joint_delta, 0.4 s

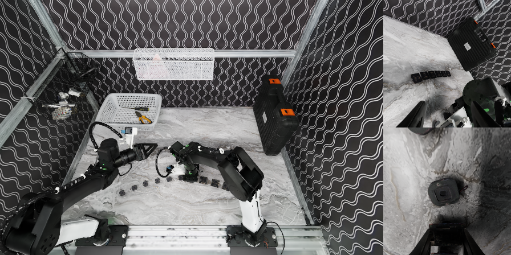R joints 46 113 76 -54 3 -38, 250 -61 23, 1 -5 -100, 99 -11 2, 37. L joints -15 73 29 29 38 -37, 322 116 195, 59 -78 -21, -46 -53 71, 56. Camera -125 -62 879, 63 0 -78, 0 -100 0

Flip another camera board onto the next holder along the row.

R500497501498501500498 L500500500500500500501
